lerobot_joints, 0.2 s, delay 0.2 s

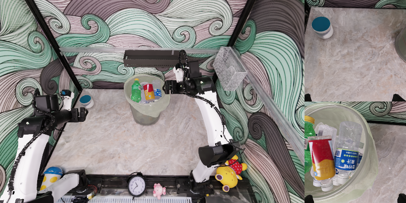R joints 13 97 118 -67 -14 7, 403 -174 364, 62 38 -68, 28 -92 -26, 94. L joints 7 60 76 -60 7 4, 280 314 309, 73 -4 -69, -3 -100 3, 94. Camera -127 -71 879, 64 0 -76, 1 -100 0
{"right_j1.pos": 12.5, "right_j2.pos": 97.3, "right_j3.pos": 118.3, "right_j4.pos": -66.8, "right_j5.pos": -13.9, "right_j6.pos": 7.5, "right_grip.pos": 100, "left_j1.pos": 6.8, "left_j2.pos": 59.8, "left_j3.pos": 75.8, "left_j4.pos": -59.8, "left_j5.pos": 6.7, "left_j6.pos": 3.7, "left_grip.pos": 100}

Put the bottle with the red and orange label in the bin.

{"right_j1.pos": 12.3, "right_j2.pos": 96.7, "right_j3.pos": 117.5, "right_j4.pos": -66.3, "right_j5.pos": -13.4, "right_j6.pos": 6.7, "right_grip.pos": 100, "left_j1.pos": 6.8, "left_j2.pos": 59.8, "left_j3.pos": 75.8, "left_j4.pos": -59.8, "left_j5.pos": 6.7, "left_j6.pos": 3.7, "left_grip.pos": 100}
